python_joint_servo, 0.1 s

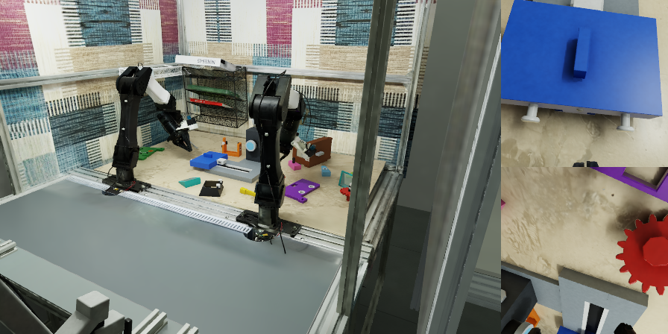R joints 9 77 58 -48 -16 96, 296 -217 121, 31 32 -89, -94 -2 -33, 50. L joints 9 106 68 -62 46 99, 305 232 69, -2 -72 -69, -99 -6 9, 1. Camera -864 -705 576, 82 44 -37, 47 -88 0
right.servo_j([0.149, 1.350, 1.012, -0.834, -0.272, 1.678])
right.gripper.move(0.050)
left.servo_j([0.152, 1.852, 1.188, -1.087, 0.797, 1.720])
left.gripper.move(0.001)

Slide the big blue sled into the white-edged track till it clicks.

right.servo_j([0.068, 1.325, 1.049, -0.997, -0.198, 1.655])
left.servo_j([0.209, 1.935, 1.131, -0.962, 0.967, 1.800])
left.gripper.move(0.002)
